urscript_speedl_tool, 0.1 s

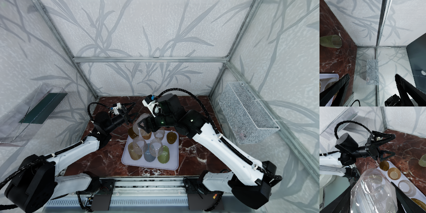R -70 453 283, -78 56 29, 56 39 73, 72. L -149 520 408, 71 0 70, 0 -100 0, 95. Camera 799, 0 77 64, 100 0 0

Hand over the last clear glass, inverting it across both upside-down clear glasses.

speedl(in_tool([-0.010, -0.062, -0.023, -0.21, -0.24, -0.46]), a=5) # right
rq_move(103) # right
speedl(in_tool([0.000, 0.000, 0.000, 0.00, 0.00, 0.00]), a=5) # left
rq_move(0) # left
